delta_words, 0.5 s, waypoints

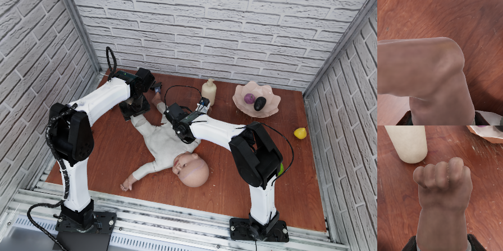R 70 736 506, 39 66 65, 87 -3 -49, 42. L -214 720 537, -20 95 23, 84 5 55, 50. Camera 846, 2 83 56, 100 -2 0

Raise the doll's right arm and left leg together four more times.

R right 20 down 43 away 23 tipnear 20 tipleft 12 close 7 L left 16 down 55 away 21 tipnear 8 cw 2 tipright 8 close 7
